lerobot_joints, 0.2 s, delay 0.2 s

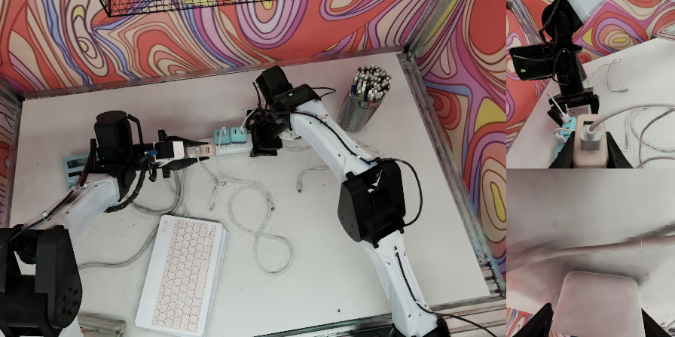R joints 19 153 136 -58 -24 110, 513 -56 19, 10 46 -88, -99 -1 -12, 73. L joints -11 127 81 10 78 56, 448 60 138, 1 -99 -13, -94 3 -34, 26. Camera 149 -10 792, 35 -5 -94, -15 -99 0
{"right_j1.pos": 19.2, "right_j2.pos": 152.9, "right_j3.pos": 135.6, "right_j4.pos": -57.8, "right_j5.pos": -23.8, "right_j6.pos": 110.2, "right_grip.pos": 80, "left_j1.pos": -10.7, "left_j2.pos": 127.4, "left_j3.pos": 81.0, "left_j4.pos": 10.2, "left_j5.pos": 77.5, "left_j6.pos": 55.9, "left_grip.pos": 28}

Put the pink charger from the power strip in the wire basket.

{"right_j1.pos": 19.2, "right_j2.pos": 152.9, "right_j3.pos": 135.7, "right_j4.pos": -57.8, "right_j5.pos": -23.7, "right_j6.pos": 110.7, "right_grip.pos": 80, "left_j1.pos": -10.8, "left_j2.pos": 127.0, "left_j3.pos": 79.2, "left_j4.pos": 10.6, "left_j5.pos": 77.6, "left_j6.pos": 55.9, "left_grip.pos": 0}
